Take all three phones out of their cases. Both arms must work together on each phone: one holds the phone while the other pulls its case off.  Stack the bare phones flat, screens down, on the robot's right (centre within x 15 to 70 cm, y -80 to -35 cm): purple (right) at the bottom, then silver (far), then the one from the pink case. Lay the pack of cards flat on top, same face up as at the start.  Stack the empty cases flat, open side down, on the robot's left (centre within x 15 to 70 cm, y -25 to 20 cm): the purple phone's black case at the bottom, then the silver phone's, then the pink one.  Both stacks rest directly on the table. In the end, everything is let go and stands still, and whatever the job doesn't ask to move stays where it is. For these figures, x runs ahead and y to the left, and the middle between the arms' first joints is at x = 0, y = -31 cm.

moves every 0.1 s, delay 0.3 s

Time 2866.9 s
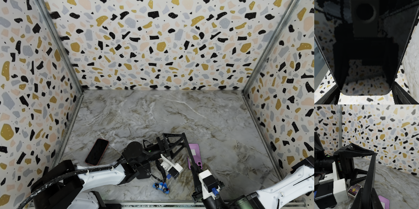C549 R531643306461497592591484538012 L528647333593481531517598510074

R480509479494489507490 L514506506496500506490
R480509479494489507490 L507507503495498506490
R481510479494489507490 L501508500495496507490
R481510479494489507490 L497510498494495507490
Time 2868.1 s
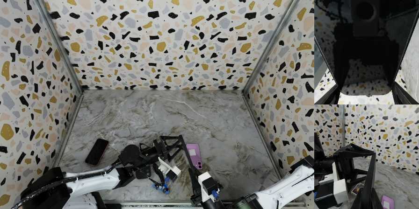C549 R528642304459497591590487541012 L525647330592484536514599509074

R490510489497493501490 L498509501496497504490
R491510490497494500490 L499508502497497503490
R492509491497494500490 L500507502497497503490
R492509491498494500490 L500507503497497503490
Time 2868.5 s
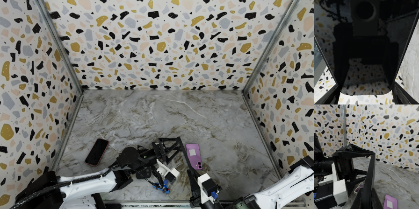C549 R527643303458497591590490542012 L523648329591486538512599508074

R492508491498494499490 L500506503497498503490
R492507491498494499490 L500505503497498503490
R492507491498494499490 L500505503497498503490
R492507491498494499490 L500505503497498503490
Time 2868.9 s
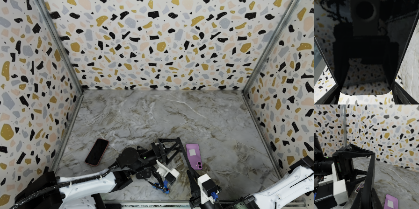C549 R527644303458497590590491542012 L523649329591487539511599507074

R492507491498494499490 L500505503497498503490
R492507491498494499490 L500505503497498502490
R492507492498494499490 L500505503497498502490
R492507492498494499490 L500504503497498502490
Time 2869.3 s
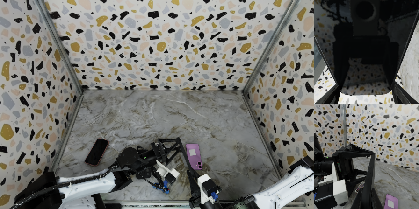C549 R527644303458497590590491542012 L523649329591487539511599507074

R492507491498494499490 L500504503497498502490
R492507491498494499490 L500505503497498502490
R492507492498494499490 L494506498497496503490
R492507492498494499490 L488506494497494503490
R492507492498494499490 L485507492496494503490
R495507495498496498490 L488507495497495503490
R497507499499497498490 L490508497497496503490
R498506500499498497490 L491508497497496503490
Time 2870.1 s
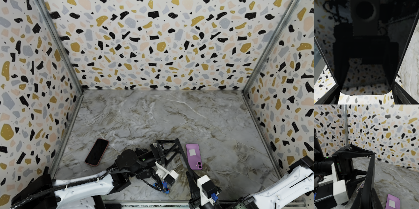C549 R526644301456497590589492544012 L521649327590488541510599507074

R499506500499498497490 L491508495498496503490
R499505500499498497491 L490507495498496502490
R500503501 L490506496498496502490
L490504496499496502490
